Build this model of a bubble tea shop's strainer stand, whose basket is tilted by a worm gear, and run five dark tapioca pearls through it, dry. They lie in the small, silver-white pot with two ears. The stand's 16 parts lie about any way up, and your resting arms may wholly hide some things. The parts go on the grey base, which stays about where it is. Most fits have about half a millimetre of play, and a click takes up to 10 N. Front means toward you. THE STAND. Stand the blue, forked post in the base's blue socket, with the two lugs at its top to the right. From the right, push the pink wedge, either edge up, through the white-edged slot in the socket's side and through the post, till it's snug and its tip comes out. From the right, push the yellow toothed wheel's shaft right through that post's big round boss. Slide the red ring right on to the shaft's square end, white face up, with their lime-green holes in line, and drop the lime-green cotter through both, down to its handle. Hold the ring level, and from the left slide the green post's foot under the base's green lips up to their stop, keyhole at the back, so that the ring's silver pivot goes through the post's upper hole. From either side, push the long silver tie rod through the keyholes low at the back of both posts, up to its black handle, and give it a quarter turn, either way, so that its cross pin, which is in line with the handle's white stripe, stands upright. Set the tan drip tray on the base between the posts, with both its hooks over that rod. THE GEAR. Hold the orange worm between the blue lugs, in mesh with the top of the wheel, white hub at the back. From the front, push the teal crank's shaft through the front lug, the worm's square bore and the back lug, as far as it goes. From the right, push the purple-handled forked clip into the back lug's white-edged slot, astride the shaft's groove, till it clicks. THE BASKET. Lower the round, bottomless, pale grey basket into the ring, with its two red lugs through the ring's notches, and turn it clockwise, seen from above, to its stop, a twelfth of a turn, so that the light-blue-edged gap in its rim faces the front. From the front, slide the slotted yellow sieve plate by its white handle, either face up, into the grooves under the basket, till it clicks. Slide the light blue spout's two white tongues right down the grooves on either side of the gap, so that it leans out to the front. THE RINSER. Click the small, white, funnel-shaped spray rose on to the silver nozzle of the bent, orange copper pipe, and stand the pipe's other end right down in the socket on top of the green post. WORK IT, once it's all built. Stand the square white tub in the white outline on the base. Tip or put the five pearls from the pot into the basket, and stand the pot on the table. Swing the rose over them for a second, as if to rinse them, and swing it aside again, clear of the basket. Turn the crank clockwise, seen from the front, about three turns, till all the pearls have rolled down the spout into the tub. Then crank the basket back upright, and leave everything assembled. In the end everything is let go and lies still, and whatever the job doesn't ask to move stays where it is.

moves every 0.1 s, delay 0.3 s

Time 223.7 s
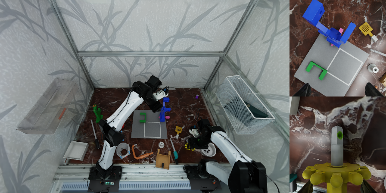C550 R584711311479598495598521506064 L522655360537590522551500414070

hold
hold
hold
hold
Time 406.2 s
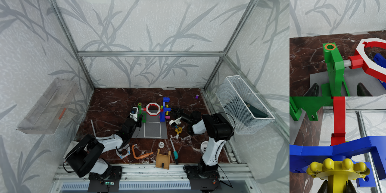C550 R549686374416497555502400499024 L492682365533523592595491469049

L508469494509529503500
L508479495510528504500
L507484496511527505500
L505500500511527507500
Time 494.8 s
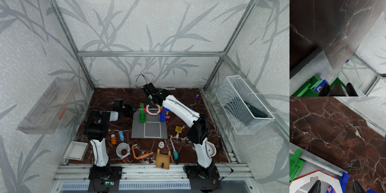C550 R520671386502578563585466540043 L484709390569551551500429570022

hold
hold
hold
hold
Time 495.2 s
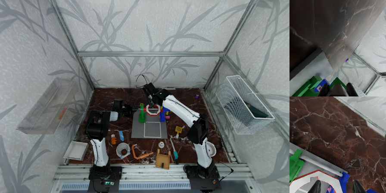C550 R520671386502578563585466540043 L484709390571550551500429570022

L506498498500502500490
L510497496500504499490
L510497496500504499490
L510497497500503499490
L511497497500503499490
L511497496500503499490
L510499498500502500490
L508501500500500501490
L507503502499499501490
L506504503499497502490
L505506505499496503490
L503508506499494504490
L503508505498494504490
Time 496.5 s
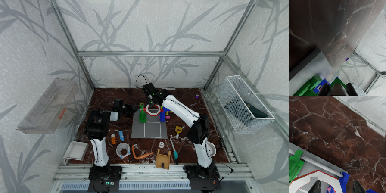C550 R520671386502578563585466540043 L485709390571549551500428569022

L503507505498494504490
L504503502498497502490
L505499500498499500490
L504499500
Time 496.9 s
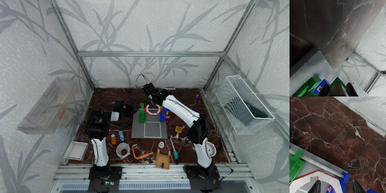C550 R520671386502578563585466540043 L486710390571549551501427568022

L504499500
L504499500
L504499500
L504500500
L503500500
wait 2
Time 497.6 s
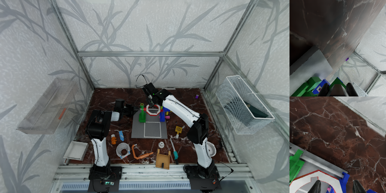C550 R520671386502578563585466540043 L487710390571549551501427569022

hold
hold
L500498502501499500490
L501496504502499500490
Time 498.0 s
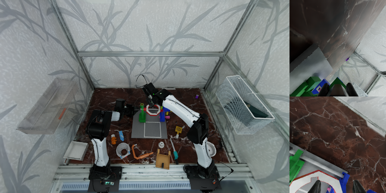C550 R520671386502578563585466540043 L488710390571549550501428569022

L502497503
L502497503
L503497502502500499490
L503497501
L504498501
L506498500501501499490
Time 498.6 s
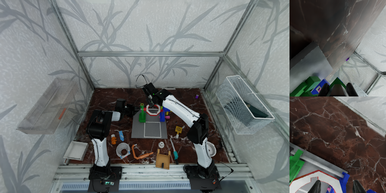C550 R520671386502578563585466540043 L489709390571549550501428569022

L507498499
L508498499
L509499498
L510499497500502498490
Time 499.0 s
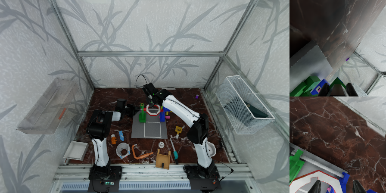C550 R520671386502578563585466540043 L489709390571549550501428569022

L510499497
L510499497
L511499497
L511499497
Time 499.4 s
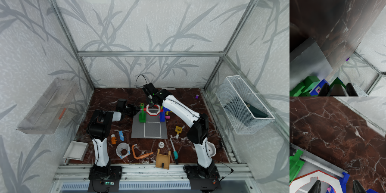C550 R520671386502578563585466540043 L491709390571550551501428569022

L507500498500501499490
L504501499
L504501499
L504501499
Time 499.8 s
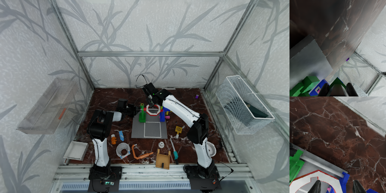C550 R520671386502578563585466540043 L491709390570550551501428569022

L504501499
L504501499
L504501499
L504500499
L503500499
L503500499
L502501499
L502500499
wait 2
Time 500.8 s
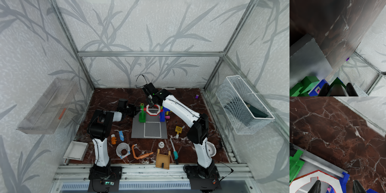C550 R520671386502578563585466540043 L492709390571549551501428569022

hold
L508501491496504498490
L514502483493507496490
L512505481484506497490
L510508478476506498490
L510508477471506498490
L510507477469506498490
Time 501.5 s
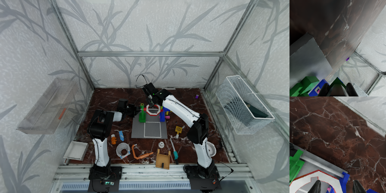C550 R520671386502578563585466540043 L492709390571550550501428570022

L509506476469506498490
L509504476470505498490
L509503475471505498490
L509502475471505498490
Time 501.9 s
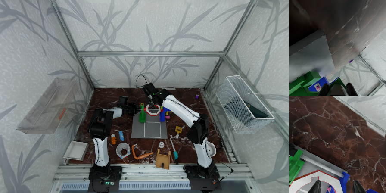C550 R520671386502578563585466540043 L492710390570559539501444583022

L510501478472505497490
L510499480473505497490
L508499480473505498490
L507499480473504499490
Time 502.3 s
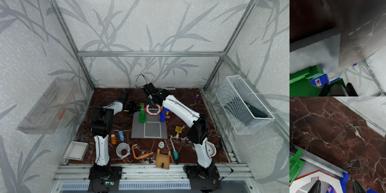C550 R520671386502578563585466540043 L492710389570567525501463593022

L505500483478503500490
L503500486484502500490
L502500489488502500490
L501500492490501500490
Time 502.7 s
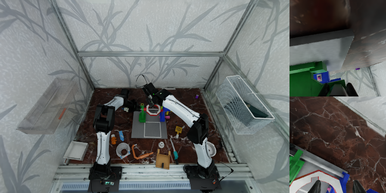C550 R520671386502578563585466540043 L492710389570571512502482598022

L499500495491501500490
L498500497493501501490
L499500497495501501490
L499500497
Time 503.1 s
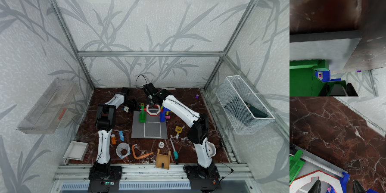C550 R520671386502578563585466540043 L492710389570572503502494600022

L499500497
L499500497
L499500497
L499500497
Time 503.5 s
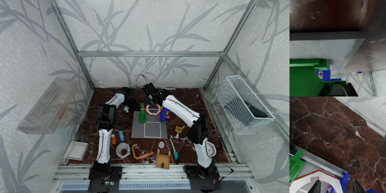C550 R520671386502578563585466540043 L492710389570572500502498600022

L499500497
L499500497
L499500497499501501540
L499500497499501500540
L497502497499500502534
L487507499498498505505
L487507499498498505500
L487507498498499505500
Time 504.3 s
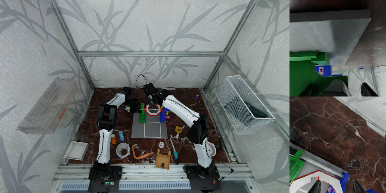C550 R520671386502578563585466540043 L496708388572569500504496600061

L490506498498499504500
L491506500499499504500
L492505502500499504500
L493504502501499503500
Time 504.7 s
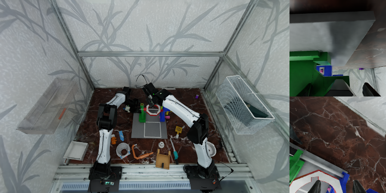C550 R520671386502578563585466540043 L495708388572569498504498600064

L496503502
L498502502
hold
hold
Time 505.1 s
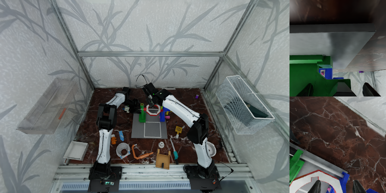C550 R520671386502578563585466540043 L494709387570571498503499600064

hold
L501499508509500499500
L502497514518500499500
L501495515525500499500
L502482518531499499500
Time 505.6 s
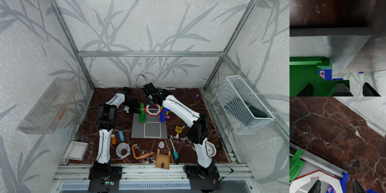C550 R520671386502578563585466540043 L493710388569572499503498600064

L503478519534499499500
L504477519536500498500
L505475518535500498500
L506474518534500498500
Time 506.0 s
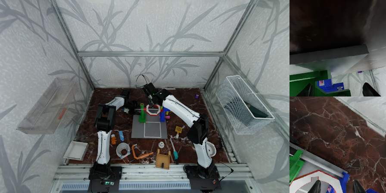C550 R520671386502578563585466540043 L492714388569571510503483599064

L506475515532500498500
L505476512530500498500
L506476510530501498500
L506476510531501499500
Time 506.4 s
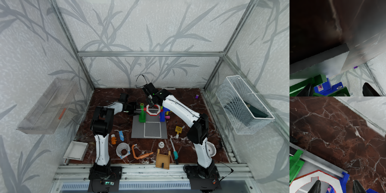C550 R520671386502578563585466540043 L491713389569566528501460591064

L507479508526501499500
L508482506520501499500
L508484503515502499500
L507486500513502498500
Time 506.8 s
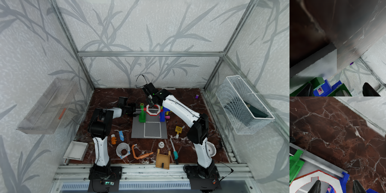C550 R520671386502578563585466540043 L491713389570559540500443582064

L507487497511502498500
L506487498509502499500
L506488498506502499500
L506488498505502500500
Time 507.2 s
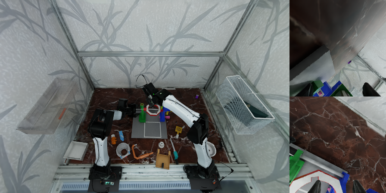C550 R520671386502578563585466540043 L491712390570553548500433574064

L506488498505502500500
L506488498505502499500
L506488497505502499500
L506488498504501499500
L505489499503501499500
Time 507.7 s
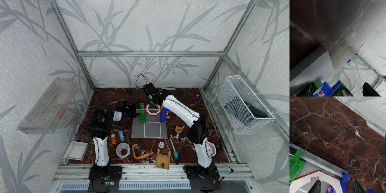C550 R520671386502578563585466540043 L491712390570552549500431572064

L505491500503501499500
L505492501502502499500
L505492501502502498500
L505493501
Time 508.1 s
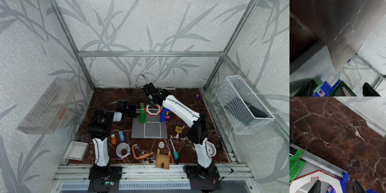C550 R520671386502578563585466540043 L491712389569552550501430571064

L505493501
L504493501
L504493501
L504493501
L504493501
L504493501502501498460
L504494501502501499460
L501496502501500499460
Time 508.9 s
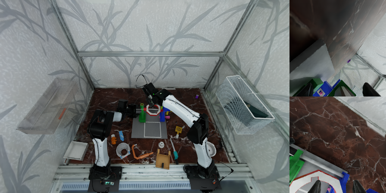C550 R520671386502578563585466540043 L491711389569552550501429571064

L492506503498497502475
L490508504498496502479
L492508504498497502479
L492507503498497502479
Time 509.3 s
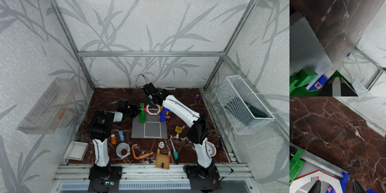C550 R520671386502578563585466540043 L495708388573548548502427569022

L492507503498497502490
L493507503498497502490
L494507503499497502490
L495507502499498502490
L495506502499498502490
L495506502499498502490
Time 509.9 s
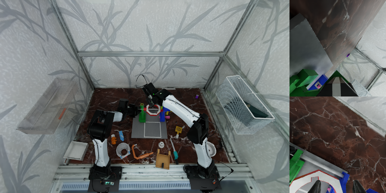C550 R520671386502578563585466540043 L495708388573548548502428569022

L496506502
L496506502
L496506502
L496506502
L496506502
L496506502
L496505501
L496510496491498502490
L495515491482498503490
L495516488475499503490
L495517484470499503490
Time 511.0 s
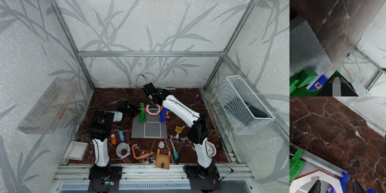C550 R520671386502578563585466540043 L495708389574548548502428570022

L495517483468499503490
L495516481466500503490
L495515480467500503490
L495514480468500503490
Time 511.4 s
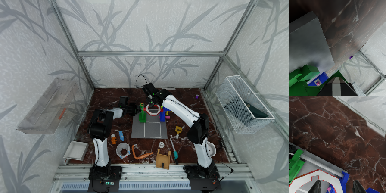C550 R520671386502578563585466540043 L495708389573555540502439579022

L496513481471500503490
L496511483473500503490
L496510482473501503490
L496510481473501503490
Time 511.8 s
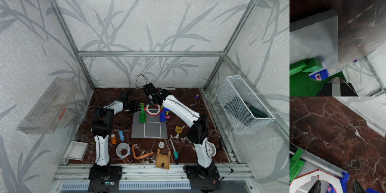C550 R520671386502578563585466540043 L495708389573565523503463593022

L496509484478501503490
L496509487483501503490
L497508490487501503490
L497508493489501503490
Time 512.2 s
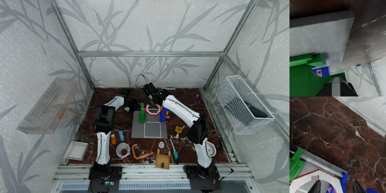C550 R520671386502578563585466540043 L495708389572568511503482598022

L497508494492501503490
L497508494494501503490
L497508494496501503490
L497508494497501503490
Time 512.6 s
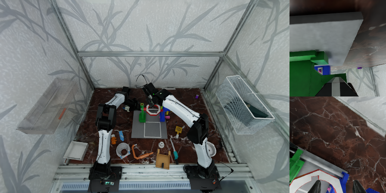C550 R520671386502578563585466540043 L495708389572569502503494600022

L497508495498501502490
L497507495
L497507495
L497507495
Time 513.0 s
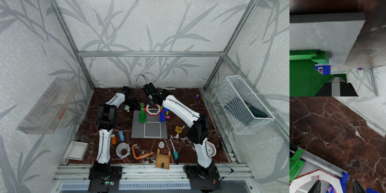C550 R520671386502578563585466540043 L494708389572570500503497600022

L497507495
R500500500500500500488 L497507495498500502535
R500500500500500500488 L497507495498500502535
R500500500500500500494 L499505495498500501528
L510494492497501495500
L518487492498502492500
L516486494498502492500
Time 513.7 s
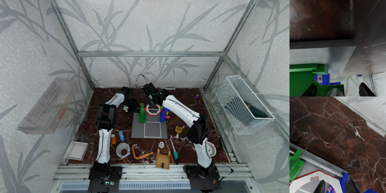C550 R520671386502578563585466540032 L491711390567575502502495600055

L515486495499501492500
L513486497499501493500
L508488499500500495500
L504489501501500497500
